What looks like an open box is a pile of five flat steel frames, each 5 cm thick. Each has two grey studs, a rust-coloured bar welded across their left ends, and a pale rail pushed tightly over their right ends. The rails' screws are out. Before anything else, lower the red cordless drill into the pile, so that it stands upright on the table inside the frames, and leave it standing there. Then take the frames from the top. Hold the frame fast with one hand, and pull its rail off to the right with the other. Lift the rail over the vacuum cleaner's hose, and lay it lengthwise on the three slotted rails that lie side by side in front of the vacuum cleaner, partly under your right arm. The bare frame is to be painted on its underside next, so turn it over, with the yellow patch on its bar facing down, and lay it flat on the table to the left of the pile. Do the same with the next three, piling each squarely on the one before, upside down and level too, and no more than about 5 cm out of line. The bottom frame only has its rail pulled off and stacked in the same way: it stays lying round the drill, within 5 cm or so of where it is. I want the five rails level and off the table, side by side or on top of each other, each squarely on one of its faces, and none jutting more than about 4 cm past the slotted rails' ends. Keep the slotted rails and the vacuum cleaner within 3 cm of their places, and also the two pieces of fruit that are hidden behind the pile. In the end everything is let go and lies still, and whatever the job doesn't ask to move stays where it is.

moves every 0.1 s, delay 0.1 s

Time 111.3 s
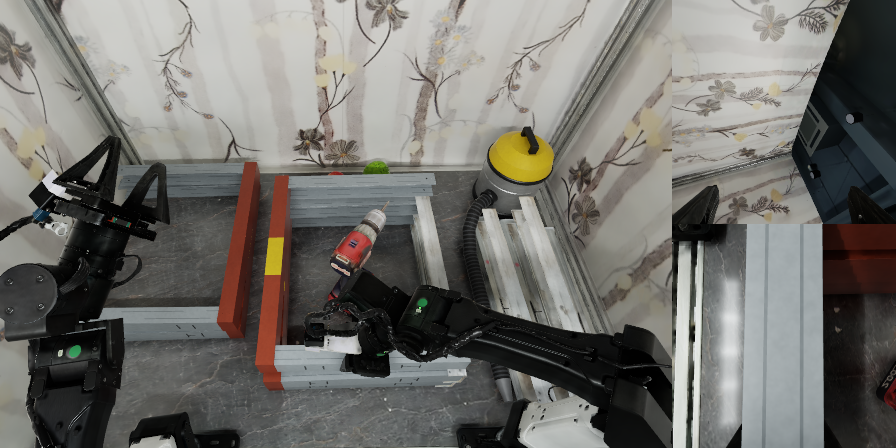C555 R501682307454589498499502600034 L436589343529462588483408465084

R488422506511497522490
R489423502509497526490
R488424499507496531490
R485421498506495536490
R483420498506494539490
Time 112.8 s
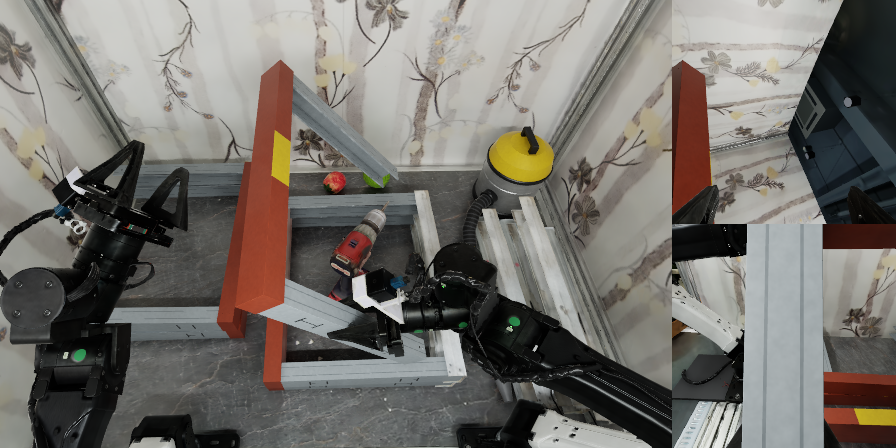C555 R497636306402517494494499600034 L448588339544461581478408467084

R515435484520490532490 L558499475498526499500
R514440484520492526490 L539498483498517500500
R513448485519495522490 L525496488499511499500
R511456487517496517490 L511494495500504499500
R510464489516498513490 L503493499
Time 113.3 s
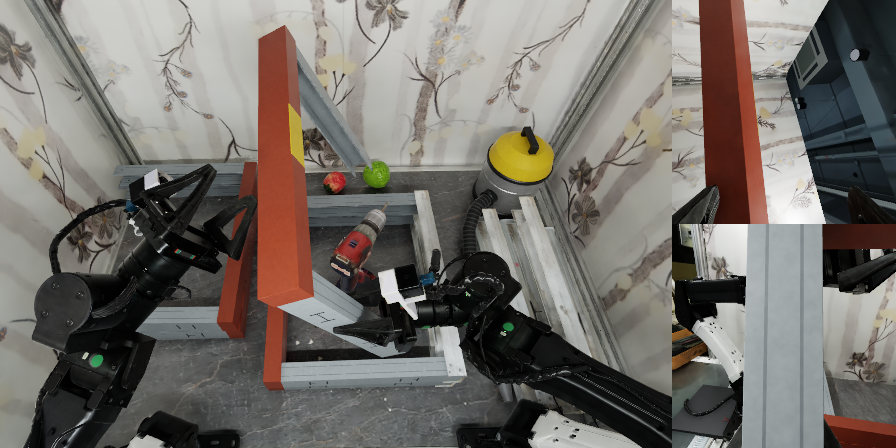C555 R499627304401495487487493599034 L469589330567462563469408477084

R509467491515499512490 L499492499
R509469492515499511490 L497491499
R508471493514500510490 L497491499
R506476494512500508490 L497491499
R503483496508500505490 L498493499
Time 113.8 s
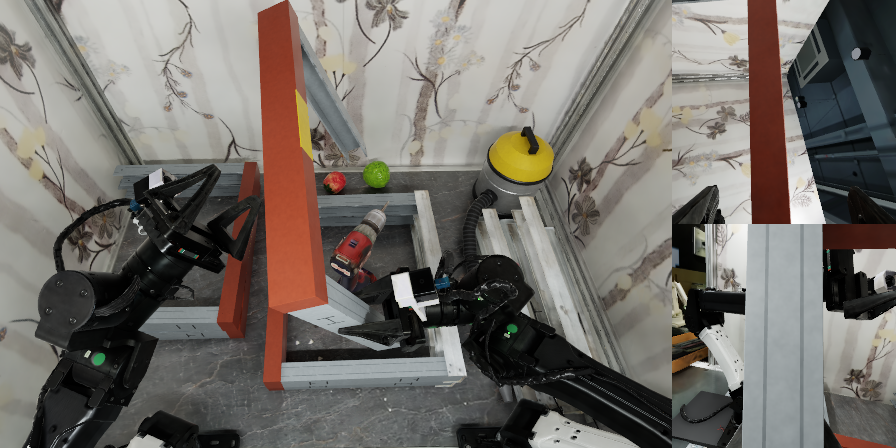C555 R501622302402489484486485598034 L470588330567462563469408477084

R501490499504500503490 L499496500
R500494501
R499497502
R499499502
R499501502
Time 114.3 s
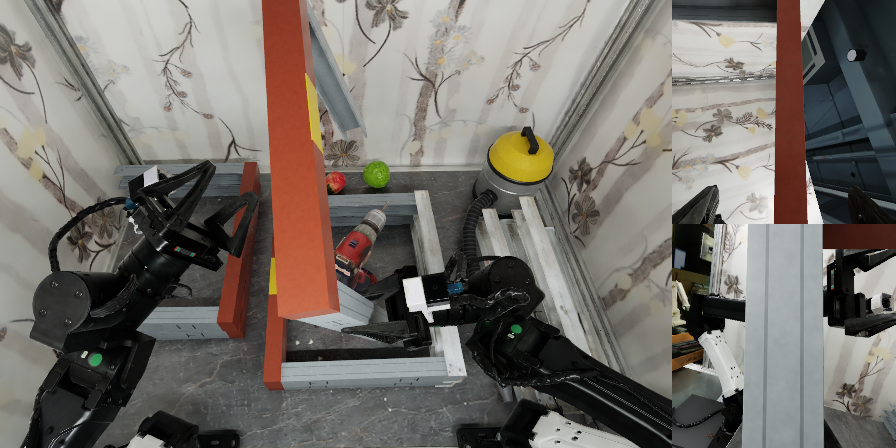C555 R502618301402486483487478597034 L469587330566460564468408476084

R499503502
R498504502
R498504502
R498503502
R499503502
R499502501
hold
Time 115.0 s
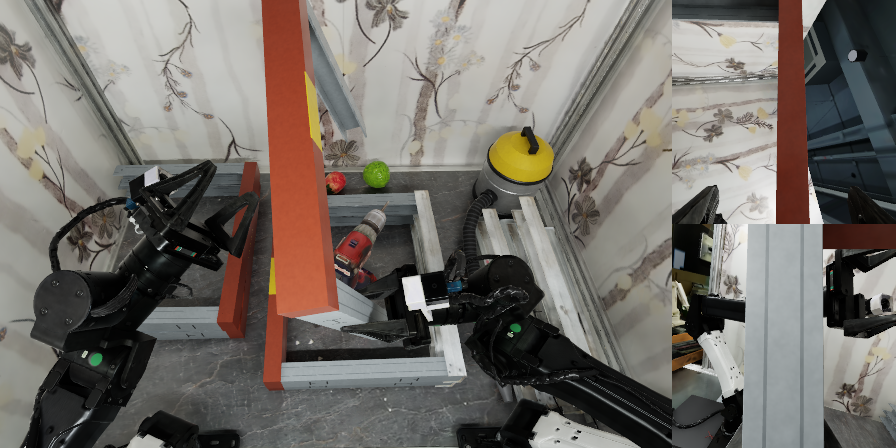C555 R502618301402486483487478597034 L469587330566461564468408477084

hold
hold
hold
hold
hold
